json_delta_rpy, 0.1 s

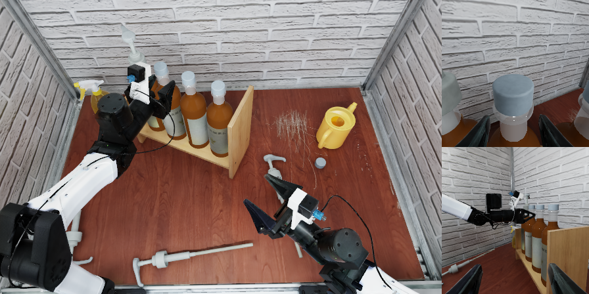R 193 -93 301, 63 72 29, 76 -65 -4, 70. L 500 142 323, 90 -43 -2, -43 -90 1, 52. Camera -49 -22 892, 52 2 -86, -2 -100 -3

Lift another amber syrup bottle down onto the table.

{"right": {"grip": 0.80}, "left": {"position": {"x": -0.1, "y": -0.1, "z": -0.5}}}
